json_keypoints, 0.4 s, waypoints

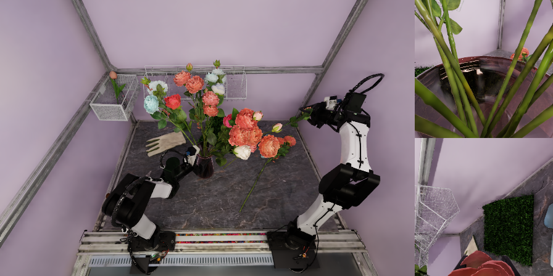R 477 -394 337, 78 45 -44, -19 -51 -84, 32. L 345 75 172, 66 -75 -6, -75 -66 0, 66. Camera -120 59 880, 63 0 -78, -1 -100 0
{"right": {"points": [383.5, -448.1, 389.8, 481.5, -381.1, 358.4, 471.9, -407.3, 314.9]}, "left": {"points": [266.5, 165.6, 178.7, 312.8, 47.0, 171.9, 377.7, 103.6, 171.5]}}

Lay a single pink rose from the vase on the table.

{"right": {"points": [390.7, -435.8, 268.4, 463.3, -375.0, 191.1, 436.4, -397.8, 161.6]}, "left": {"points": [266.5, 165.9, 178.9, 314.0, 48.3, 172.2, 376.5, 102.9, 171.7]}}
